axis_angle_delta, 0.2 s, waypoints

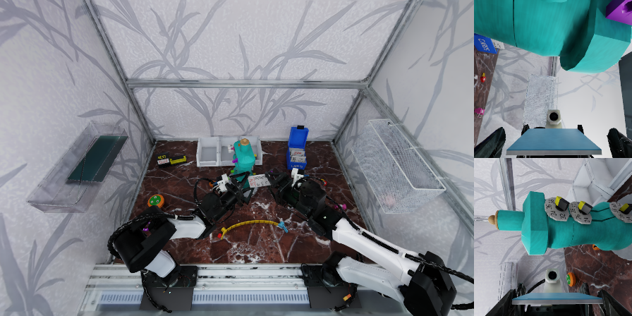R 284 -72 254, 74 64 -21, -8 -23 -97, 71. L 290 2 239, 67 -73 12, 8 24 97, 88. Camera -120 57 887, 63 -1 -77, 0 -100 1

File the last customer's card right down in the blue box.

right position: 0.0 0.0 0.0; rotation: -0.62 0.38 0.68 0.9; gripper: 6.6
left position: -2.0 2.5 -1.0; rotation: 0.82 0.57 -0.04 0.9; gripper: 8.8
